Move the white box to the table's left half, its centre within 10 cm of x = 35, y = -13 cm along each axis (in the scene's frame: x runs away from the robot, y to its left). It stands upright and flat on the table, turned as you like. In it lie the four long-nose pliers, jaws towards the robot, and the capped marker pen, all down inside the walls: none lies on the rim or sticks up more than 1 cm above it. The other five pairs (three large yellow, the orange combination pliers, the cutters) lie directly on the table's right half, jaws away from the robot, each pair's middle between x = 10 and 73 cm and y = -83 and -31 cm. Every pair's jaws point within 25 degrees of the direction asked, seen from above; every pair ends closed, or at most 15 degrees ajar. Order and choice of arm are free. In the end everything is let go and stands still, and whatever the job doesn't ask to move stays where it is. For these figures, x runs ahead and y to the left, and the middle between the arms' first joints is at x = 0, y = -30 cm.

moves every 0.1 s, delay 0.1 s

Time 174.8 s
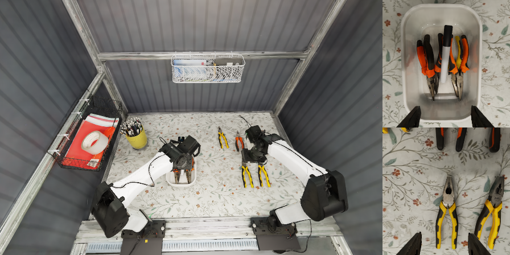C551 R580693348500599517600499501051 L491679338499593537600502499054

hold
hold
hold
hold
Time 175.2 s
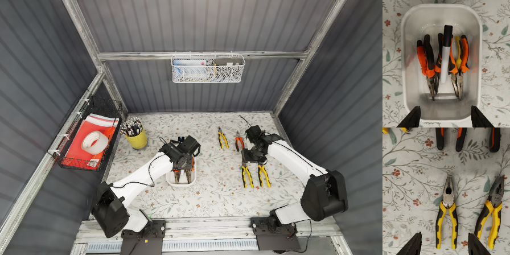C551 R580693348500599517600499501051 L491679338499593537600502499054

hold
hold
hold
hold
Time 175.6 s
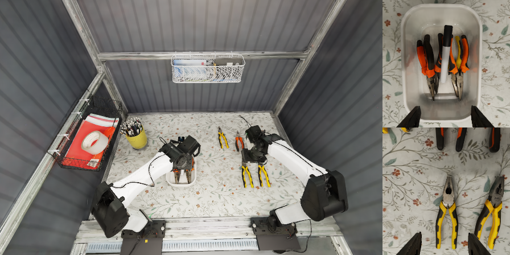C551 R580693348500599517600499501051 L491679338499593537600502499054

hold
hold
hold
hold
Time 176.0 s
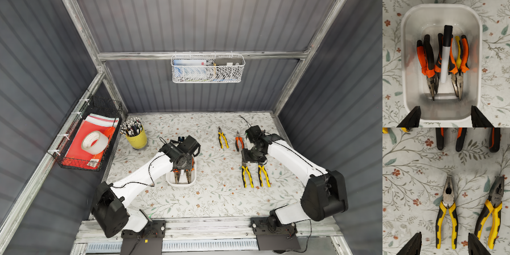C551 R580693348500599517600499501051 L491679338499593537600502499054

done
